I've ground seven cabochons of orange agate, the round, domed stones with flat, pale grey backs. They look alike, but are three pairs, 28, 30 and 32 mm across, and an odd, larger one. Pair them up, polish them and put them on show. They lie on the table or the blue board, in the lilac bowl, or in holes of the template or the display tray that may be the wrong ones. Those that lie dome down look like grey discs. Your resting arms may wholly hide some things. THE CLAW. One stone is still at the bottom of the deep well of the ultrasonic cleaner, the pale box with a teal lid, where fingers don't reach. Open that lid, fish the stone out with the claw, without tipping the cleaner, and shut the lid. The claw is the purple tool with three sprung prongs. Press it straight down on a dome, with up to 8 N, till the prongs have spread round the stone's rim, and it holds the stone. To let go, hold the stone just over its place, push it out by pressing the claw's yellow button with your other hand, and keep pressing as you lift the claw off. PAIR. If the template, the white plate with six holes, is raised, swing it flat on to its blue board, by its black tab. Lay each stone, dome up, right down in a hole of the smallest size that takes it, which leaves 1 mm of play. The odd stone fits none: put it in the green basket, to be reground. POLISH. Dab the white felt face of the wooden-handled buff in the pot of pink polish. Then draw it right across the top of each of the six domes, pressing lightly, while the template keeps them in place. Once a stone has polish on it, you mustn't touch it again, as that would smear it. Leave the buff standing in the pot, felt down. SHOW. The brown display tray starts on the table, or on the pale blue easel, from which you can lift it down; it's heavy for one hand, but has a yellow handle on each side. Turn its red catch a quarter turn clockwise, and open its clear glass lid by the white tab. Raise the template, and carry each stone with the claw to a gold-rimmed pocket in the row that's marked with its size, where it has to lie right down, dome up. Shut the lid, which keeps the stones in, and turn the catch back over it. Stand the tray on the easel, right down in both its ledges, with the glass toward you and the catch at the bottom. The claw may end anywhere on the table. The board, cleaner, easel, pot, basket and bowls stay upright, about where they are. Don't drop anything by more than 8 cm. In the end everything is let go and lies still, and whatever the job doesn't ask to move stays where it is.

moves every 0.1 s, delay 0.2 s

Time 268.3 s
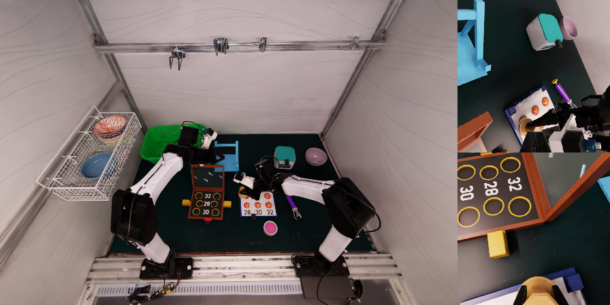C549 R512698359433572519526498597022 L492658378575557534567438459000

hold
R502507502
R503512505500501499490
R504516504
R505516502499502498490
R507513499
R508514497498502497490
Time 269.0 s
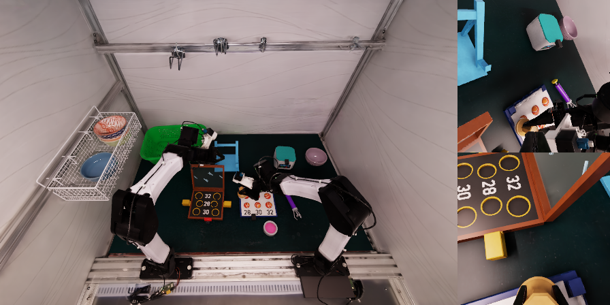C549 R511700360433572518525499597022 L492658378575557534567438459000

R509513497498502497490
R509512498498502497490
R509511498498502497490
R509510498499502497490
R516512498498503496490
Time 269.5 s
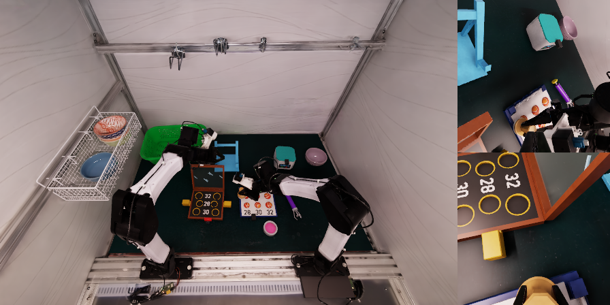C549 R511701359433572518525499597022 L492658378575557534567438459000

R523513498498505495490
R528511499499506495490
R534512498499507495490
R539512498498508494490
R539513496497509493490
R538513495497508493490
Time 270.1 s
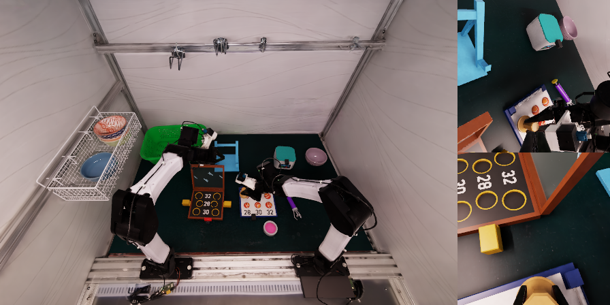C549 R515702360432570521528499596022 L492658378575557534567438459000

R538514494497508493490
R539514494497508492490
R539514494497508492490
R538513494498508493490
R537511494498508493490
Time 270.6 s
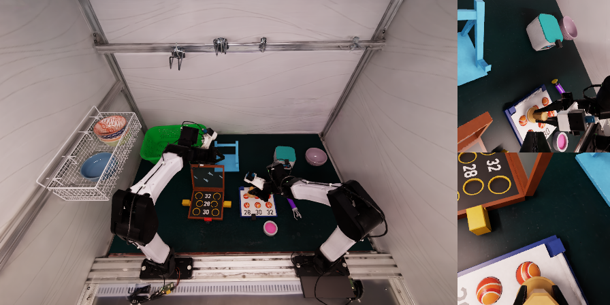C549 R525702361434570526536499593022 L492658378575557534567438459000

R537512493498508493490
R536512493498508493490
R536513493497508493490
R537513493497509493490
R535513493497508493490
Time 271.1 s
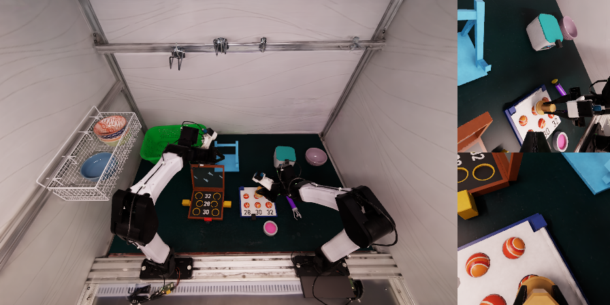C549 R535701361436570533544498590022 L492658378575557534567438459000

R532513492497507494490
R527510492498506494490
R521511491497505494490
R520511491497504494490
R520511492497504495490
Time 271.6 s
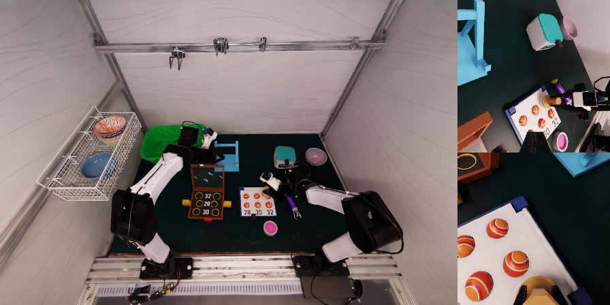C549 R542702362439570537550497587022 L492658378575557534567438459000

R522511492497505495490
R522511491497505495490
R521511491497505495490
R518511491497504495490
R515511491497503495490
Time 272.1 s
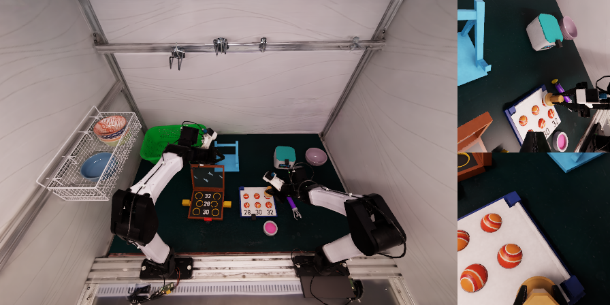C549 R546701362440570540553497585022 L492658378575557534567438459000

R513512491496502494490
R512512491496502494490
R512512491496502494490
R512512491496502495490
R512511491496502495490
R509510492496502496490
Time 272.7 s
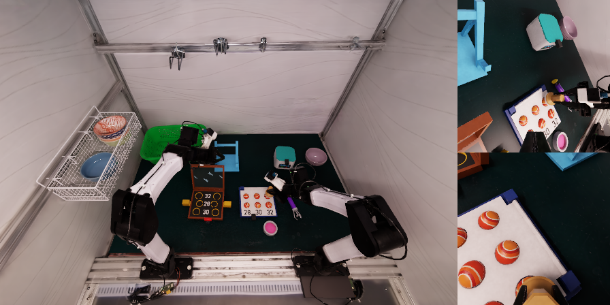C549 R547701362441569540553497584022 L492658378575557534567438459000

R507510492496502496490
R506510493496501496490
R505510494496501497490
R504510494496501497490
R504510494496501497490
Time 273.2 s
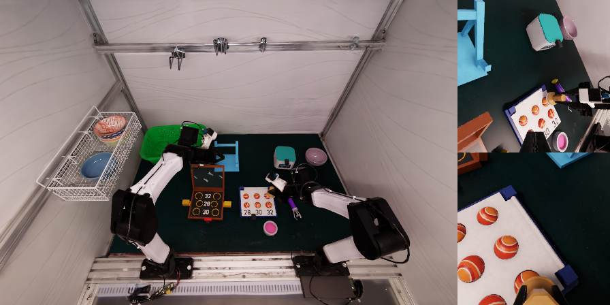C549 R548701361441570541554495584022 L492658378575557534567438459000

R504510494496501497490
R504510494496501497490
R504510494496501497490
R504510494496501497490
R504510495496501497490
R504510494496501497490
R504510494496501497490
R499499498499500499490
R494487503502498501490
R494479502
R495471502
R481468497501494502490
R465464494501489504490
R450456496504485507490
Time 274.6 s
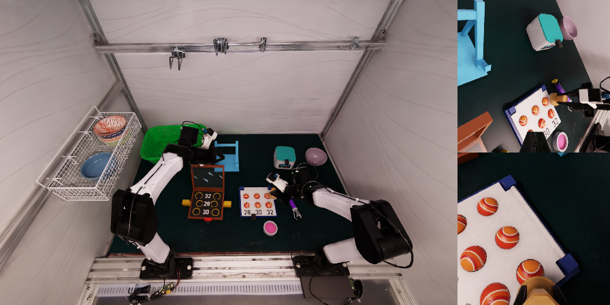C549 R551702357448577536555498583022 L492658378575557534567438459000

R441453502508485510490
R438456504510486512490
R437458508511487514490
R435462509511487515490
R435464509511487516490
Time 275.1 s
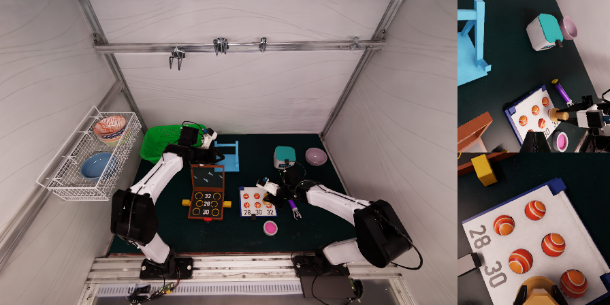C549 R538699350446581523541501591022 L492658378575557534567438459000

R440464510511488516490
R443465512511488517490
R446465514511489518490
R447466514511489518490
R452464515511491518490
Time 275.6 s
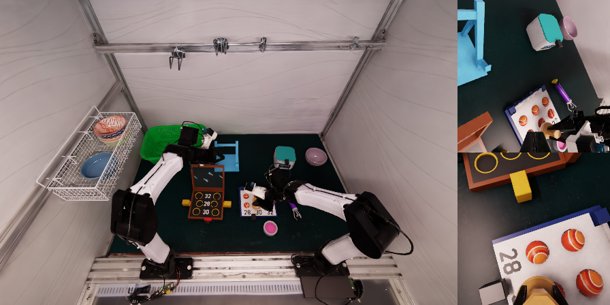C549 R525701345444582514528503596022 L492658378575557534567438459000

R455465516511492519490
R458466516511492519490
R459468516510492519490
R458471515510492518490
R458470515510492518490
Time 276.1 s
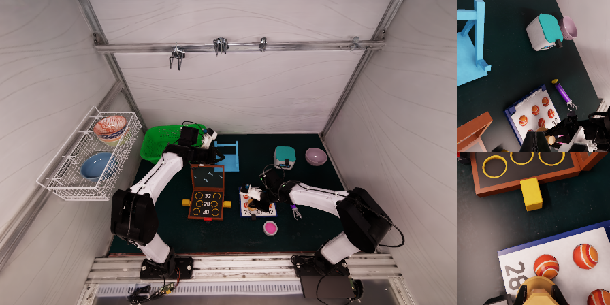C549 R522702344444582512525503597022 L492658378575557534567438459000

R459473514509492518490
R460476513509492518490
R460479513508492517490
R460478513508492517490
R460478513508492517490
R460479513509492517490
R460478513509492518490
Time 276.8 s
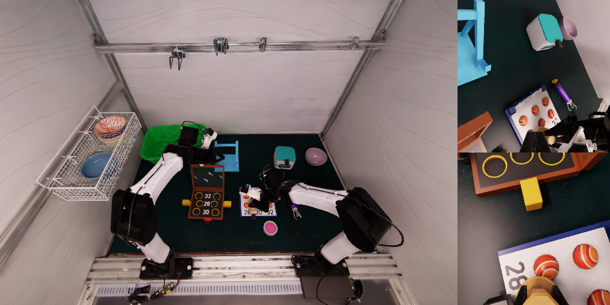C549 R522702344444582511525503597022 L492658378575557534567438459000

R460478513509492518490
R460478513509492517490
R460478513509492517490
R460478513509493518490
R460478513509493518490
R460478513509492518490
R460479513509493517490
R460478513509493517490
R460478513509493518490
R500500500500500500490
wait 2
R491494501501499504490
R491494501500499504490
R492485502500499504490
R492475503501499504490
R491461504502499505490
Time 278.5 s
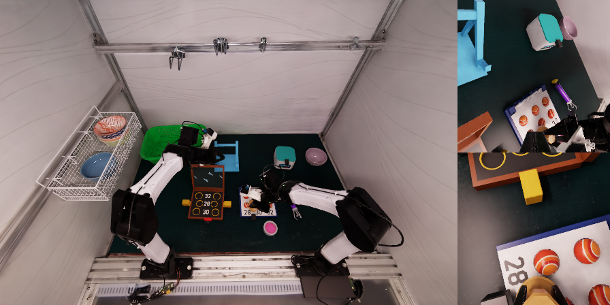C549 R524704344447584511525503597022 L492658378575557534567438459000

R489448507503498507490
R474451513508496515490
R463460515511494521490
R461471514511493522490
R459474514511493523490
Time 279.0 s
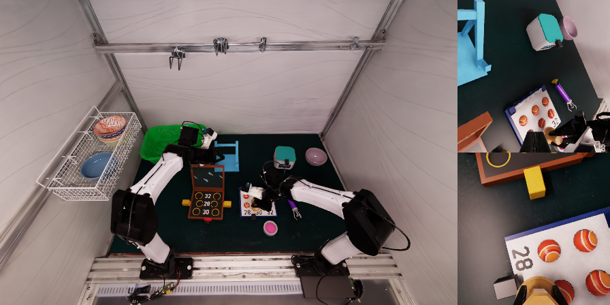C549 R525699343450586509525505597022 L492658378575557534567438459000

R458475515510493522490
R458476515510493522490
R461475514509493521490
R464476512508494519490
R466476511508495517490
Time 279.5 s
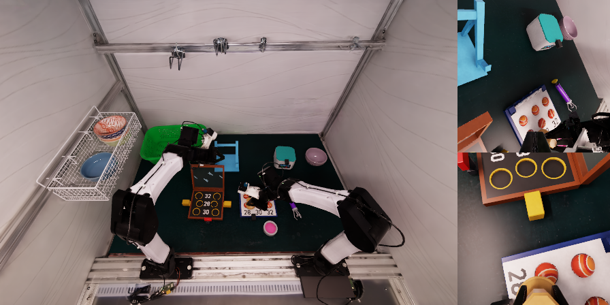C549 R519700345442580511522503598022 L492658378574557534567438459000

R468478510507495516490
R471477509507495515490
R473478509506496514490
R475478508506496514490
R476478508506496514490
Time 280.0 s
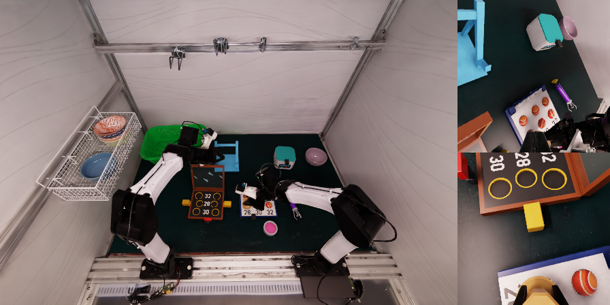C549 R516701346438578511520502598022 L492658378574557534567438459000

R476477507506496513490
R476475508506496513490
R477475507505496513490
R477475508505496513490
R477475508505496513490
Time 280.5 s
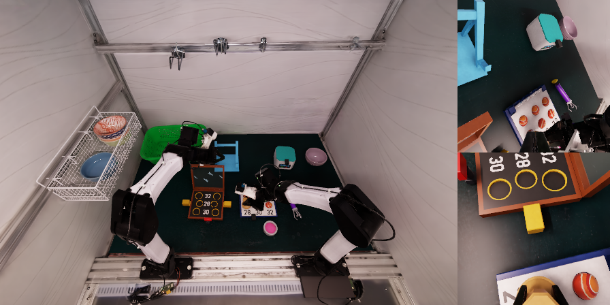C549 R516702346438578512520502598022 L492658378574557534567438459000

R479476508506496512490
R482478508506497510490
R486482508505498508490
R491487507504499505490
R495492505503500503490
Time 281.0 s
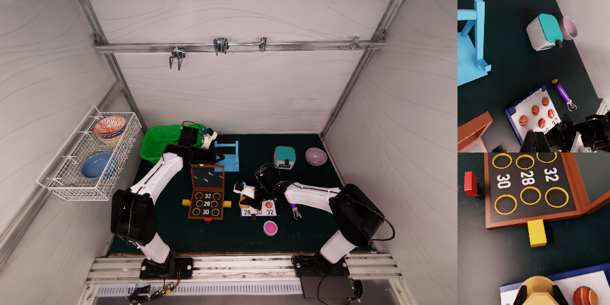C549 R512698346432572511517501599022 L492658378574557534567438459000

R499497502
hold
hold
R502501499
R502501499
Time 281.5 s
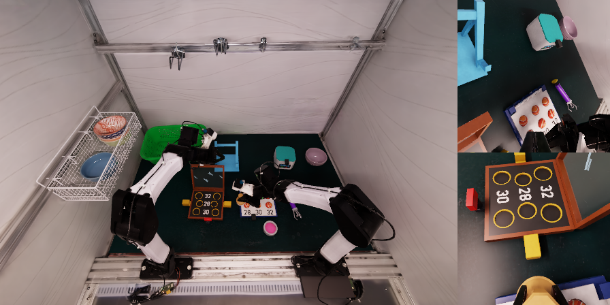C549 R510696348429569513516499599022 L492658378574557534567438459000

R502501499
R502501499
R502501500
R502501500
R502501500
R502501500
R505506500500501498490
R508510500499502497490
R510514500499502496490
R511517501500502495490
R510517501500502495490
R509519501499502496490
R507517501499501496490
R506517501499501496490
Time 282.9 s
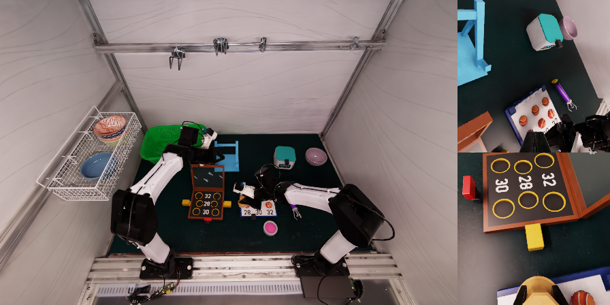C549 R512700347432572512518500598022 L492658378574557534567438459000

R505515501499501497490
R505514501499501497490
R512514502499502497490
R518513502499504496490
R523513502499505496490
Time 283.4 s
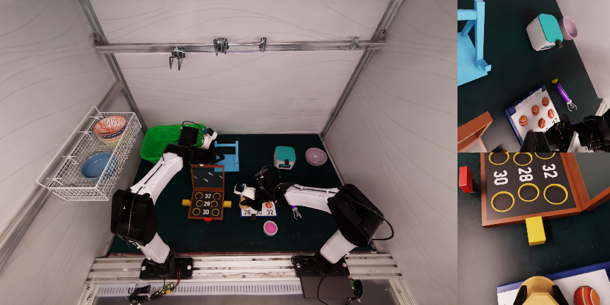C549 R513701346433573512519500598022 L492658378574557534567438459000

R527511502500506496490
R531511501499506496490
R532511500499506496490
R532512499498506495490
R531513498498506495490
